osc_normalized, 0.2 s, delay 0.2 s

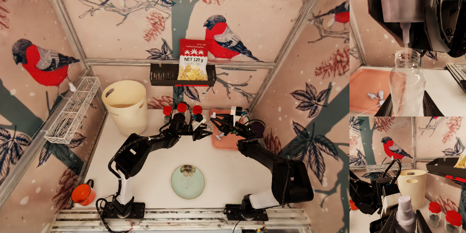R 341 -122 349, 34 92 20, 94 -34 -4, 25. L 338 -117 251, 7 -100 -6, -100 -7 0, 36. Camera -153 78 916, 66 -1 -75, 1 -100 3

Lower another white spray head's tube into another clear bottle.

[0.004, -0.001, -0.032, 0.000, 0.000, 0.000, 0.78, 0.000, 0.000, 0.000, 0.000, 0.000, 0.000, 0.70]
